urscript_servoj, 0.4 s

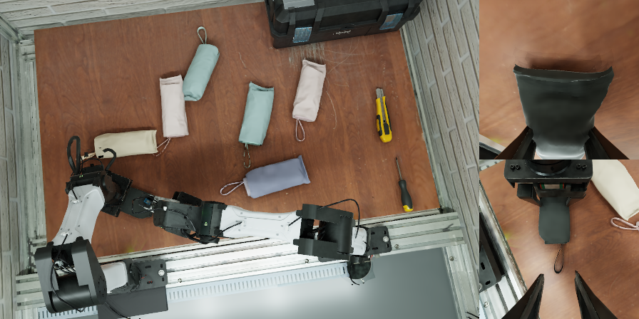R joints 74 114 81 -25 7 11, 154 166 84, 24 48 -85, 88 -48 -2, 46. L joints 2 88 41 -44 0 -59, 218 310 19, -2 -1 -100, 87 -49 -1, 54. Camera 67 4 1193, 17 -3 -98, -15 -99 1
servoj([1.2959, 1.9974, 1.4221, -0.4375, 0.1192, 0.1868]) # right
rq_move(131) # right
servoj([0.0358, 1.5291, 0.7210, -0.7760, 0.0007, -1.0276]) # left
rq_move(109) # left

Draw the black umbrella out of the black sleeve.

servoj([1.2976, 2.0110, 1.4229, -0.4542, 0.1356, 0.2023]) # right
rq_move(134) # right
servoj([0.0422, 1.5222, 0.7192, -0.7709, -0.0029, -1.0107]) # left
rq_move(137) # left
